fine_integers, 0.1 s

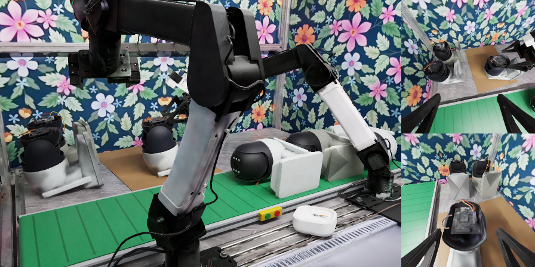R 467 94 184, 24 86 -44, 96 -27 0, 95. L 333 325 315, 79 -19 -58, -24 -97 0, 96. Camera -436 544 411, 81 -51 -27, -53 -85 1
46668,9445,18401,-17768,-13493,-11098,9524,33296,32539,31515,26792,-3234,13865,9590

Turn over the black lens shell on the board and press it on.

46540,9642,17898,-17815,-13511,-10939,9634,33290,32529,31507,26792,-3232,13847,9596
